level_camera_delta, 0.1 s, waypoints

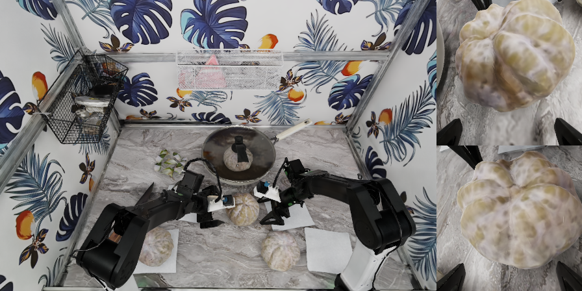R 151 816 400, -73 67 -11, 5 21 98, 92. L 0 810 406, 65 73 22, 4 25 -97, 92. Camera 864, -1 75 66, 100 1 0

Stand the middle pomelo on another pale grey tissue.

R501498500499500500501 L505497505505499500501
